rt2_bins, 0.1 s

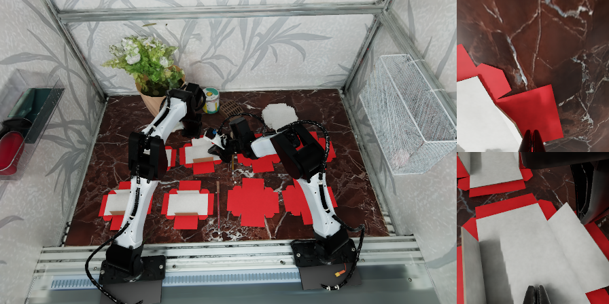R 424 42 16, 26 80 -54, 95 -32 -2, 2. L 489 97 39, 8 -9 -99, 97 -21 10, 0. Camera -154 3 903, 54 -3 -84, -8 -100 -2

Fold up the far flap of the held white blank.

0 128 128 128 129 128 128 251 128 129 128 128 128 128 255
